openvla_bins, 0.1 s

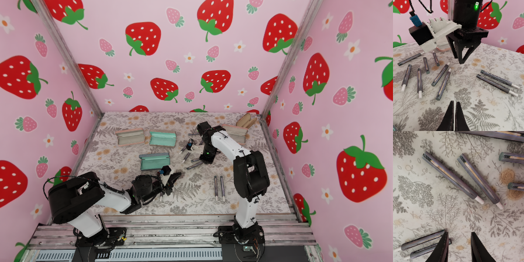R 55 155 924, -6 58 81, 37 -74 56, 29. L -86 211 836, 78 -33 54, 61 61 -50, 3. Camera 893, 3 -65 -76

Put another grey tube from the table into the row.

125 123 132 128 121 116 76 128 128 128 128 128 128 9
